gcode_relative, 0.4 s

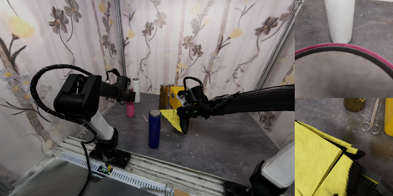R 276 -1 145, 60 45 -66, 60 -80 1, 9. L 357 352 159, 83 12 -54, 13 -99 -1, 63. Camera -283 25 536, 84 25 -48, 29 -96 0

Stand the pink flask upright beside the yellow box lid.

T1 G91 G1 X0.0 Y0.0 Z0.0 A0.0 B0.0 C0.0 S0.0
T2 G91 G1 X-2.4 Y-0.1 Z13.5 A-0.2 B1.2 C0.2 S21.6
